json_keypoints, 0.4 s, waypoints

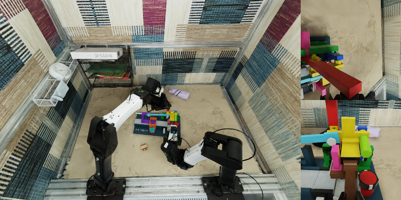R 283 -64 88, 98 -11 -17, -11 -99 2, 12. L 371 -37 214, 16 -72 -68, -10 -69 71, 17. Camera -109 69 863, 63 0 -78, -2 -100 -1
{"right": {"points": [165.8, -50.5, 107.9, 285.1, -47.8, 87.7, 281.7, -79.3, 88.5]}, "left": {"points": [351.6, 49.4, 295.2, 369.4, -49.8, 227.4, 373.2, -23.8, 200.7]}}

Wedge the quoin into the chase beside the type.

{"right": {"points": [179.4, -52.2, 110.0, 298.5, -53.3, 90.5, 295.6, -78.7, 91.1]}, "left": {"points": [351.7, 49.0, 295.1, 369.6, -48.5, 225.5, 372.9, -26.2, 202.6]}}
